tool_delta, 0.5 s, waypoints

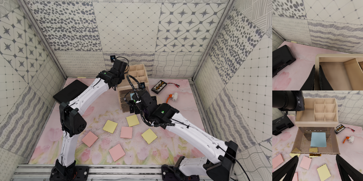R 28 589 410, -18 60 78, 98 1 22, 93. L -133 600 645, -19 52 83, 98 1 22, 9. Camera 872, 1 77 64, 100 -1 0

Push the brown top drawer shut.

R444484542503535499501 L500503498499500500494
